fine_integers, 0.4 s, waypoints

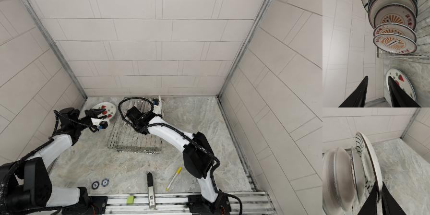R 405 -57 190, 75 -40 -53, -41 -90 10, 7. L 419 264 200, 77 -56 -30, -36 1 -93, 42. Camera -52 -61 806, 65 -1 -76, -1 -100 1
40534,-5657,19034,24763,-4706,13303,745,41919,26355,19955,-12212,18838,-15338,4167

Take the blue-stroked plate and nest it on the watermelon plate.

39846,-10006,33184,22625,-6443,17586,0,40296,21008,24589,-10586,18487,-17264,4252
